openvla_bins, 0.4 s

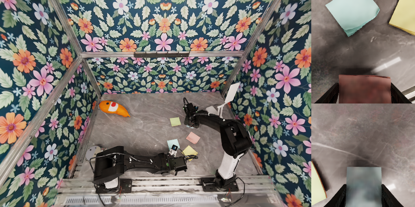R 266 147 983, 16 28 95, 93 27 -24, 51. L 84 368 803, 19 30 94, 90 33 -28, 76. Camera 893, -1 -64 -77

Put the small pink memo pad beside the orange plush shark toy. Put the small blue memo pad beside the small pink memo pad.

128 128 128 128 128 128 127 125 123 126 128 128 128 196
